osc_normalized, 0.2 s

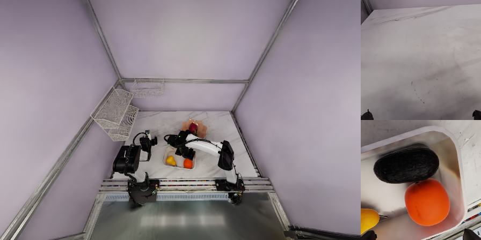R 166 10 126, -2 -17 -99, -41 -90 16, 82. L 366 327 60, 90 13 -42, 10 -99 -8, 93. Camera -130 68 890, 64 -2 -77, -1 -100 2

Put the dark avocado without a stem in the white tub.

[0.165, -0.038, 0.001, 0.028, 0.010, 0.226, -0.76, 0.000, 0.000, 0.000, 0.000, 0.000, 0.000, -1.00]
